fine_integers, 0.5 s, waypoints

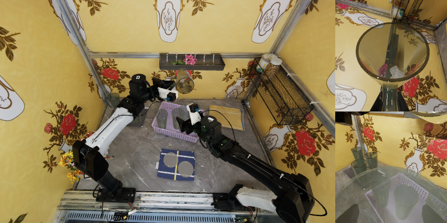R 326 -40 306, 80 56 -21, 57 -82 0, 80. L 429 29 424, 61 -79 -7, -24 -10 -97, 13. Camera -120 16 883, 63 4 -78, 6 -100 -1
32612,-3985,30629,-20834,-6572,-16852,8039,42897,2850,42444,-9302,18962,-19383,1308

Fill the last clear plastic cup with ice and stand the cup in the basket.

32641,-3956,30610,-20789,-6586,-16871,7936,43262,2713,41912,-9450,19026,-19304,0
